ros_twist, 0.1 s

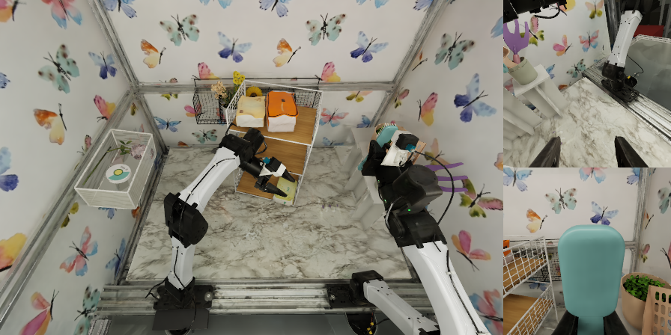R 311 -303 465, 99 -9 8, -9 -100 -1, 20. L 255 -50 339, -46 -84 -29, -80 53 -28, 48. Camera -120 62 896, 63 0 -77, -1 -100 -1

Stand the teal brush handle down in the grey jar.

right_twist: {linear: {x: -0.007, y: -0.124, z: 0.021}, angular: {x: 0.08, y: 0.24, z: -0.69}}
right_gripper: {position: 0.013}
left_twist: {linear: {x: 0.000, y: 0.000, z: 0.000}, angular: {x: 0.00, y: 0.00, z: 0.00}}
left_gripper: {position: 0.049}
